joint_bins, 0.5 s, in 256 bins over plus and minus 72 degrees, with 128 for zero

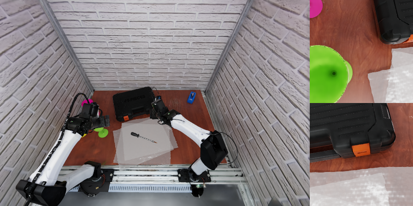R joints 39 89 71 -27 13 25, 367 -66 185, 67 23 -71, 19 -97 -14, 68. L joints -11 60 65 -61 -11 -18, 264 288 224, 56 9 -82, 18 -98 1, 94. Camera -123 -50 891, 63 -1 -78, 0 -100 1

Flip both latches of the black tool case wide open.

125 141 125 140 125 120 187 93 161 125 147 108 93 254
